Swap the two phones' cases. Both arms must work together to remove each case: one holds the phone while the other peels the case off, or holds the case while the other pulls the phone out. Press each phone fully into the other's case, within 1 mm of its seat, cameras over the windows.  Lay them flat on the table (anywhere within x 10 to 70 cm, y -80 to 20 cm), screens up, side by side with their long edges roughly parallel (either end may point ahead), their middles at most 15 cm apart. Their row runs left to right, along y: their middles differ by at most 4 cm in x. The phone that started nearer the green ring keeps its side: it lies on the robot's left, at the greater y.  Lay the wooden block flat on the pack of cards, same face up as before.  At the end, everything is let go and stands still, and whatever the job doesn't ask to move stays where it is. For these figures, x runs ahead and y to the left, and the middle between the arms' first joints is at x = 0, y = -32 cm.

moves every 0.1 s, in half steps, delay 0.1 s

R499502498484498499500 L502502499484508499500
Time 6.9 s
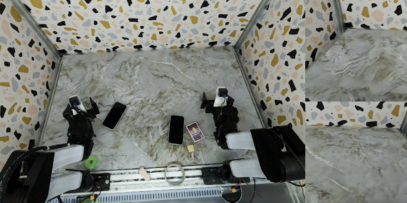C563 R572671346506525597600491496093 L409664337459519589591510539093

R498502497468498501500 L503502500470514500500
R495496489457498502500 L508500501460520500500
R490502483448496501500 L514508502450524499500
R481532457436496500500 L526534496437528499500
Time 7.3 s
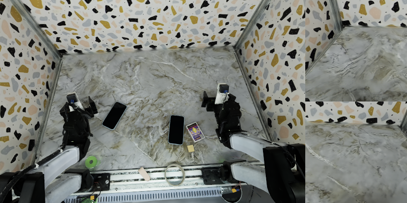C563 R572665346506534594600491497093 L409659338464527589593513533093

R474552437428496500500 L533546488433530500500
R463548416428496500500 L541544482433528500500
R460534405431496501500 L545536477437528499500
R475524422450500499500 L535528477453520500500
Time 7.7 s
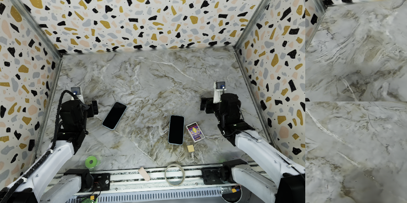C563 R566668338501561580600492505093 L414663338475552581596520517093

R480520418454504499500 L538524477457520499500
R478518412456504497500 L542524477457520499500
R474504417460504500500 L543514484462518498500
R474492417464506499500 L545508484463518497500
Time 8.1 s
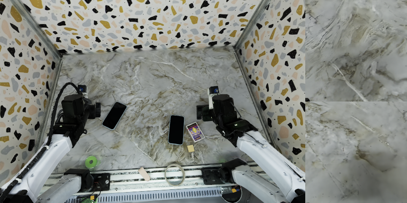C563 R560670327500576564599493509093 L420666336482568571597522504093

R475494414462506498500 L546510481462516498500
R475496412463506497500 L546510481462516498500
R476496409462508498500 L547510480462516498500
R476496406460508497500 L548510477460516497500
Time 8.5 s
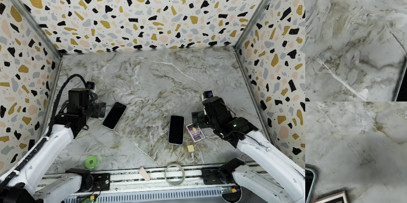C563 R554669315499586550599494512093 L427667335487579560597522491093

R480496415462508496500 L545508477463514497500
R481496413458508496500 L547508476459514498500
R478496409453506497500 L550508473454516499500
R483496426462506498500 L539506476463512497500
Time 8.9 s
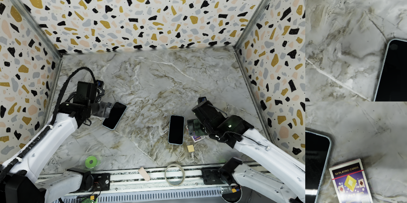C563 R548668304500594533599495513093 L435668334492589546596520478093

R485496429459506498500 L537508473460514497500
R488496432456504497500 L535508470456514497500
R490494445463502497500 L531504478463512497500
R491496450462500498500 L531506475459516498500
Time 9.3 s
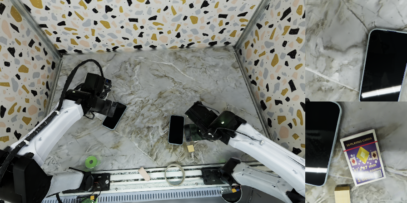C563 R544668297501599515599497513093 L440669333495595530594515469093

R491498450457500499500 L528506467454518499500
R493496460464500499500 L523504473462516498500
R499502471477500499500 L519504471462516498500
R505506479487500499500 L514504468462516498500
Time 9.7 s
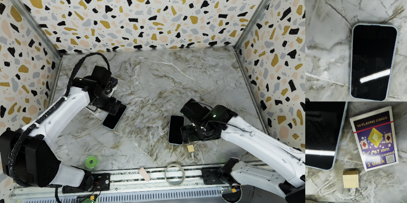C563 R542669293500600500599500513093 L444670331497599513591508460093

R508510484492500499500 L514502475462516498500
R509510486493500498500 L511504477472512498500
R509508486493498498500 L507508475479508498500
R507504490 L504510475484504499500
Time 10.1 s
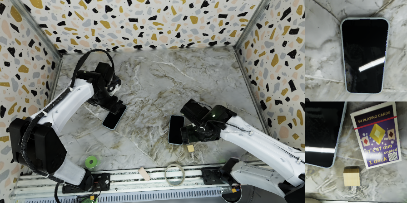C563 R542670292500600499599500513093 L445671331498600504589504455093

R507502490 L503514480489502498500
R509502489495500496500 L503520483490502500500
R509502489495500496500 L503520483490502500500
R509502489495500496500 L503516483490502500500
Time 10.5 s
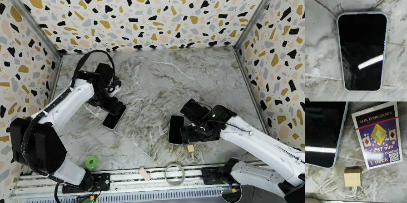C563 R542670292499600499599501513093 L445672330498600502589503455093

R509502489 L503512488492502499500
R507502492 L503512488490502500500
R504500495 L502512486490502500500
L504512485490502500500
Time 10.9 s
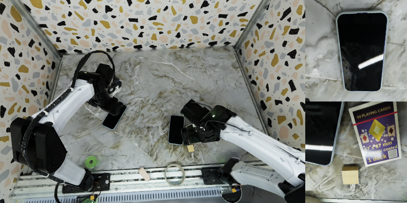C563 R543671291501600497599500513093 L445673330498600502589503454093

L503508488492502499500
L503504490
L500502490
L500500493
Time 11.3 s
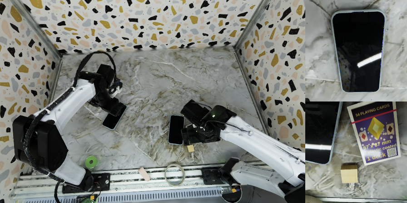C563 R543671291501600497599499513093 L446674329498600500588501453093

L499500496
hold
hold
hold
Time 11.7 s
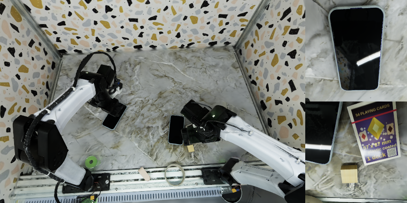C563 R543671291501600497599499513093 L446674328498600499588501453093

hold
R495524484500498500460 L509478516503496500500
R489546468500498500460 L520456530501494502500
R490544470501498502472 L520456530503494500500
R487542482505500504492 L511476522504494499500
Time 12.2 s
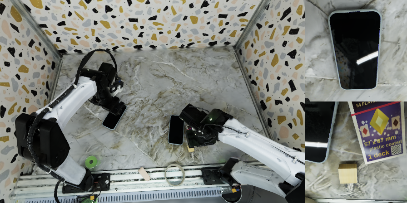C563 R544676286504600493599497516050 L449670332499600499588501453093

R483540497509504509500 L499502498500494500500
R485546496508504507500 L498512497498494501500
R487534499506504505500 L499512498
R485526506506502505500 L498506504
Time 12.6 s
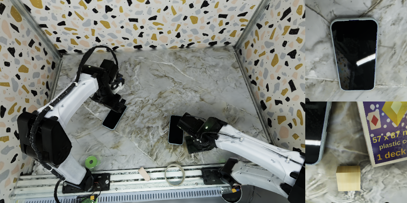C563 R543683284503600494599498516047 L449671331498600498589501454093

R486524508506502505500 L499504506
R492528506 L499502506
R495528504 L499502506
R494524505 L499502506
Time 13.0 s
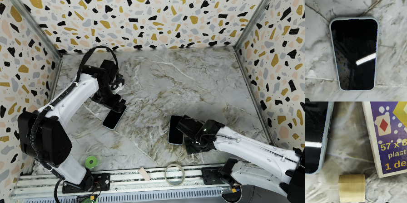C563 R542686284502600495599499515047 L449671331498600498589501454093

R494516505 L498502504
R494516505
R494518505
R497520502
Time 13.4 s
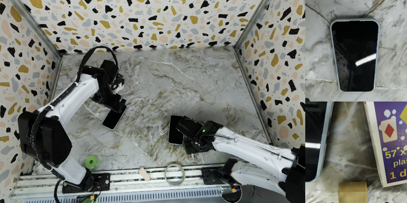C563 R542689284501600496599499515047 L449671332498600499590501455093

R497516502
R495510504
R495506504
R497504502
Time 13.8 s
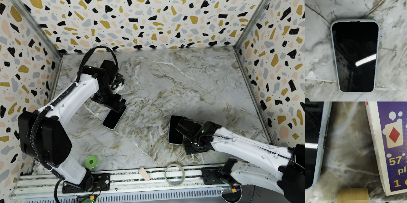C563 R542690285501600496599500515047 L449671332498600499590501456093

R498504501
R498504501
R500504500
hold
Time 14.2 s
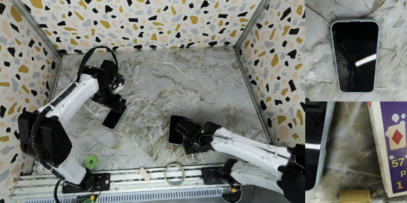C563 R541690285501600497599500515047 L449671332498600499590501456093

hold
hold
hold
R501500502500500500460 L492524486491500504500
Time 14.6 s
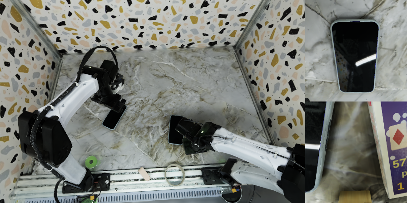C563 R541690285501600497599500515036 L449671332498600498590501456093

R500500500500500500460 L484550472483500507500
R500500500500500500474 L484552472483500507500
R500500500500500500475 L482562469480500510500
R500500500500500500475 L479566471481500511500
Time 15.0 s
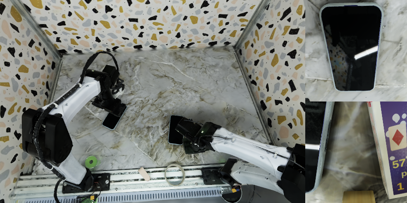C563 R541690285501600497599500515026 L447678327495599490590500455093

L482556476483500510500
R500496500 L485550483488500507500
R500490500 L489542495494500505500
R500474500 L492538499
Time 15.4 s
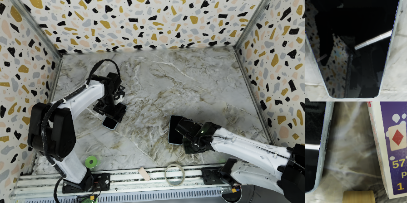C563 R541690285501600497599500515026 L445687322491598482589500455093

R500458500 L494538502
R502442513 L495536504
R503432525 L495536504
R516448545 L495526504
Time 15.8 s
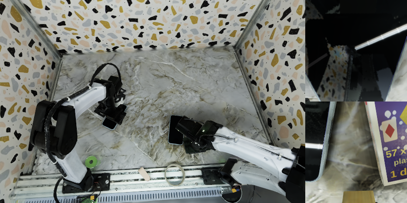C563 R541685286500600497599500514026 L445692322491598481589500455093

R529466560 L495516504
R533482565 L496508505
R525490561499490498490 L495506504
R516492553500488500490 L494506502
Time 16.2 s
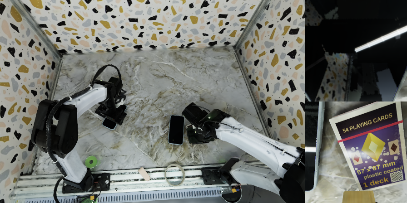C563 R546682295501600496599499510026 L445693322491598482589500455093

R509496546501488502490 L496504501
R505500541504490502490 L496502501
R502504536505492504490
R498502534506494505490
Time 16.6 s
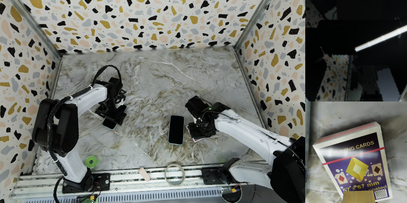C563 R549684300502600494599498513026 L444694322490598481590500456093

R498502531506496505490
R498500528505496504490
R497504522
R497508517
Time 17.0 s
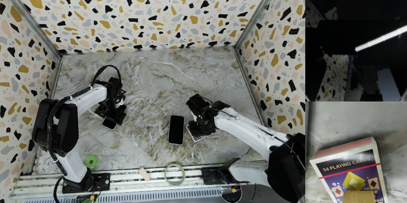C563 R549686302502600495599499514026 L444694322490598481590500456093

R495506514
R497504510
R499502506
R501502504
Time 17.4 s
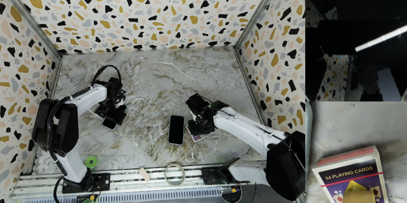C563 R549686303501600497599500514026 L444694322490598481590500456093

hold
hold
hold
hold
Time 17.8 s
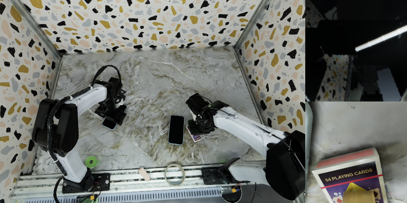C563 R549686304501600497599500515026 L444694322490598481590500455093

hold
R500500500500500500540 L500498500500500500460
R500500500500500500540 L500498500500500500460
R500500500500502500540 L501500502500500500460
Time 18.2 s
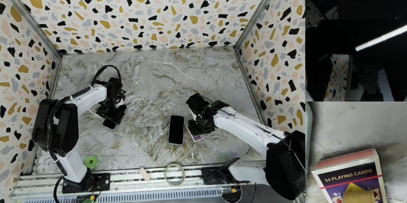C563 R549686304501600497599500515064 L444694323489598481589501455074

R500500500500500500529 L503500500500500500460
R499500498500500500524 L503498500500500500460
R499500498500500500510 L501500502
L501500502
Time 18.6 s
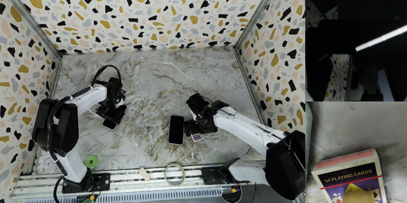C563 R549686304501600497599500515092 L444694323489598481589501455074

L500500500
L503500500
L500500500
L500500500
R500484500 L500484500
R500468500 L500468500
R500464500 L507440502500494500490
R498462504 L514416502499490498490
R498468504 L512428499499490498490
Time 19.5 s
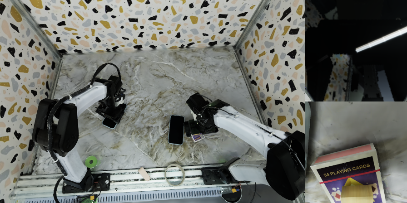C563 R549684303501600496599499515092 L444689324489598481590501456074

R498476504 L522444493496476498490
R498480504 L532458489492464499490
R485452511509498506500 L552462497490452497490
R473424514513494508500 L567470503489446498490
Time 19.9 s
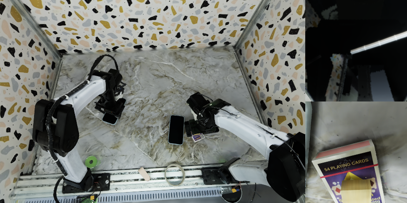C563 R549683303502600495599499515092 L448682327492598480595501468074

R473426514515494507500 L552484497489458498490
R459436512523488511500 L558488495486456498490
R451454508528484512500 L568486498486450498490
R433454514533480515500 L580486508486446498490
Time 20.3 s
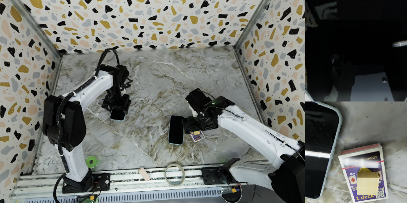C563 R544675304497600504598502522092 L456681329498597475599500488074

R421454523539480519500 L583488509488446497490
R427462529535486517500 L566488499487454499490
R422460535535488517500 L555488494487456499490
R416458537536488518500 L552488497487456499490
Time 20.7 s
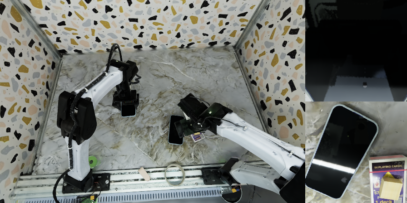C563 R534672305491598517594503534092 L468680333504596473600498509074

R410454539537488520500 L553490498487458499490
R400452543538486522500 L549490499487458499490
R397452548538486522500 L546492496486458498490
R398454547537488523500 L541490492486458498490
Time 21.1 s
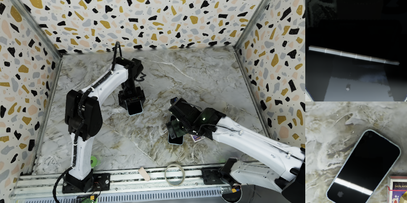C563 R522669307483594529590503544092 L475680335510595471596499528074

R397452548540486525500 L537490493486456498490
R393450546544484527500 L532490494486452498490
R406450544539486523500 L526490491489460498490
R410454543540482525500 L521492492489456498490
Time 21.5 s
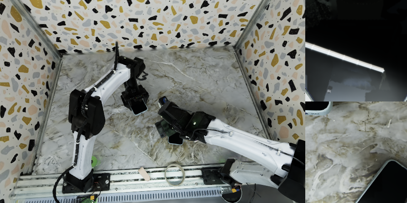C563 R509667310472587540586503552092 L478680335516594469588500547074

R419458542542482524500 L518492494490456497490
R430460536538482522500 L515494494492462496490
R439474532534484520500 L513492491492474496490
R448480533530486518500 L511486492496484495490
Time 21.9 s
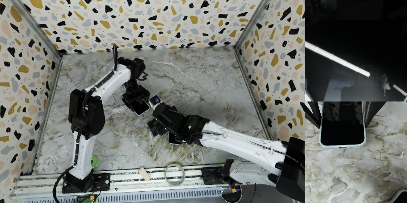C563 R501665314463578550581501559092 L480681335520593469580503560074

R451484531527488517500 L510482493499490496490
R454482529523490515500 L507482492499492496490
R459478525521492515500 L506482491499494496490
R465478523517494513500 L504482492
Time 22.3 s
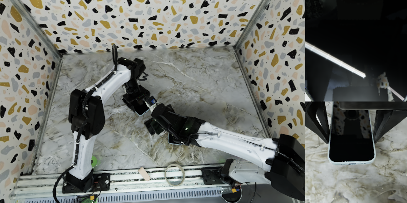C563 R497667317457573553578499563092 L480682335522592468577504563074

R471482521513496511500 L504482495
R474488522511498509500 L503482498
R475490520509498509500 L502488499
R477486517509498509500
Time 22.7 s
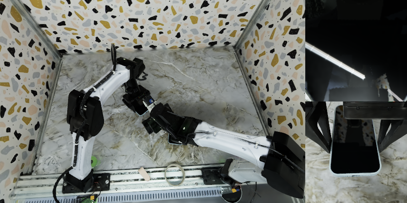C563 R495668319456571554577498564092 L481679334524592470577501564074

R481482514509498509500
R481478511507498510500 L499506498
R483480510507498510500 L499504498
R483480510506498508500 L500504500
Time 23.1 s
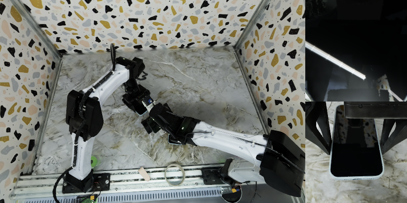C563 R494668319455571555576498565092 L481679334524592469577502564074

R484482509506500508500
R487484509505500506500
R490486507505500506500
R492488506
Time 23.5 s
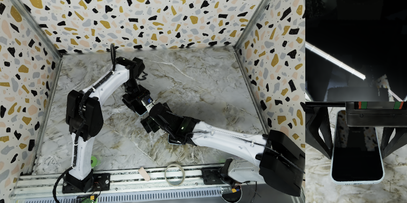C563 R493667320454569556576499565092 L481679334524592469577502564074

R495490504
R497494502
hold
hold
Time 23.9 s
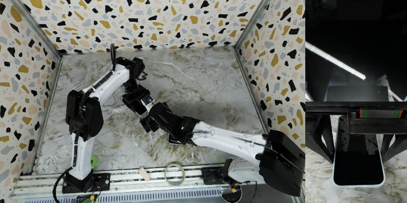C563 R492666320453568556576499565092 L481679334524592469577502564074

hold
hold
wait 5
R493514515501498502500
R483526527502498503500
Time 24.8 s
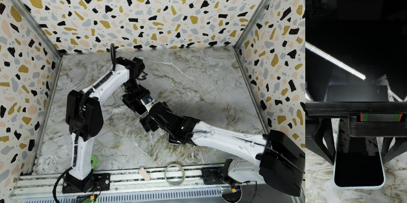C563 R492666320452567557576499565092 L481679334524592470577501564074

R483524527
R480520527504496505500
R476508525506494508500
R476506528507494510500
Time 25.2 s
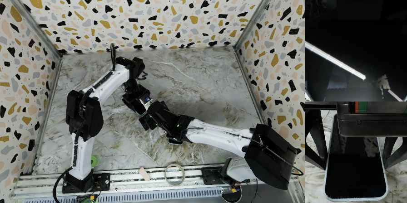C563 R490671325453567557576498565092 L481679334524592470577501564074

R479506523506494508500
R482506516503494508500
R484504509503496508500
R488506507502496506500
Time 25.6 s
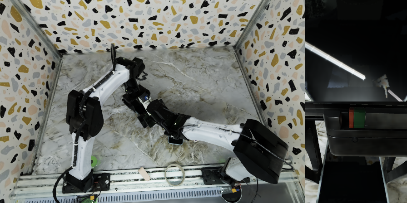C563 R488674328451565558575498566092 L481679334524592469577502564074

R489510505
R491514504
R494516505
R497512502
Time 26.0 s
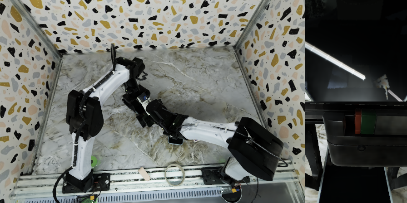C563 R487675329450564558575498566092 L481679334524592469577502564074

R498506501
hold
R502506499
R502506499
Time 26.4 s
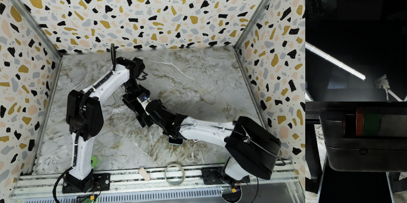C563 R487675329450564558575499566092 L481679334524592469577502564074

R503508498
R502508496
R504510495
R504510495
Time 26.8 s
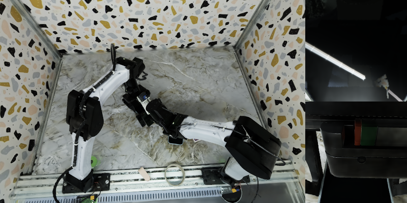C563 R486675329448563558575500567092 L481679334524592469577502564074

R505510496
R503506498
hold
hold
